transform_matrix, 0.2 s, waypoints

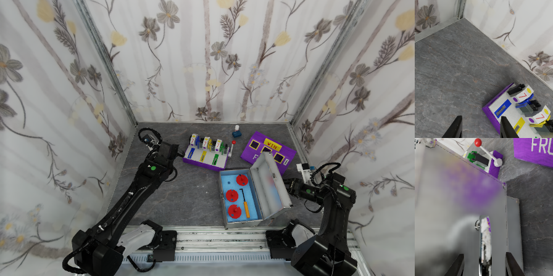R 184 -259 204, 56 68 -47, 5 -60 -80, 41. L 317 264 270, 80 27 -53, 50 -79 36, 37. Camera -127 73 901, 63 -1 -77, -1 -100 1
right matrix: 0.825 0.052 0.562 0.184 -0.426 -0.597 0.680 -0.259 0.371 -0.800 -0.471 0.204; gripper: 0.041
left matrix: 0.321 0.503 0.803 0.317 0.557 -0.786 0.270 0.264 0.766 0.360 -0.532 0.270; gripper: 0.037

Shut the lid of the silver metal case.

right matrix: 0.821 0.049 0.569 0.187 -0.431 -0.601 0.673 -0.254 0.376 -0.797 -0.472 0.199; gripper: 0.030
left matrix: 0.317 0.498 0.807 0.317 0.555 -0.788 0.268 0.263 0.769 0.363 -0.526 0.270; gripper: 0.038
